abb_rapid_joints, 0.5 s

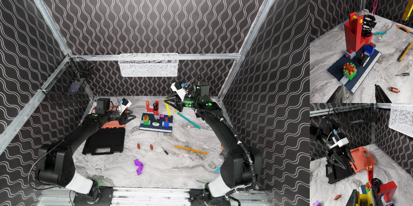R joints 11 92 85 -18 -57 -17, 398 -85 346, 32 92 -24, 93 -35 -8, 19. L joints -9 90 65 -15 45 24, 393 124 216, 42 -78 -46, -85 -52 10, 46. Camera -82 -44 870, 66 4 -75, 3 -100 -3
T_ROB_R: MoveAbsJ [11.3,92.3,85.2,-18.4,-57.0,-17.4], vmax, fine, tool0;
T_ROB_R: g_MoveTo 19.3;
T_ROB_L: MoveAbsJ [-9.2,90.4,65.2,-14.9,45.5,24.3], vmax, fine, tool0;
T_ROB_L: g_MoveTo 45.8;

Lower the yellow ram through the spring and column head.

T_ROB_R: MoveAbsJ [14.1,104.5,95.4,5.8,-65.7,-2.9], vmax, fine, tool0;
T_ROB_R: g_MoveTo 0.0;
T_ROB_L: MoveAbsJ [-9.4,101.5,73.8,-13.6,60.2,36.1], vmax, fine, tool0;
T_ROB_L: g_MoveTo 46.3;
